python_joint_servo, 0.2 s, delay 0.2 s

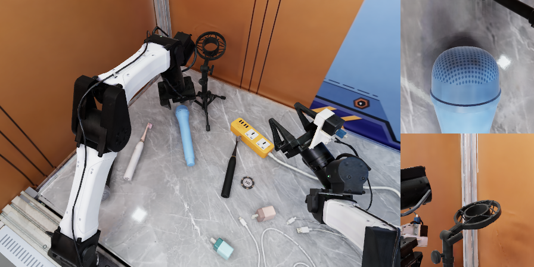R joints 24 138 84 78 -38 17, 500 34 232, 40 86 32, 91 -42 -1, 85. L joints 5 135 126 -70 0 -36, 501 357 96, 19 2 -98, 65 -76 11, 64. Camera 42 7 709, 51 30 -80, 51 -86 0
right.servo_j([0.421, 2.404, 1.470, 1.355, -0.665, 0.295])
right.gripper.move(0.085)
left.servo_j([0.095, 2.364, 2.199, -1.220, -0.001, -0.624])
left.gripper.move(0.064)

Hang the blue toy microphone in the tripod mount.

right.gripper.move(0.086)
left.servo_j([0.112, 2.496, 2.244, -1.120, 0.005, -0.607])
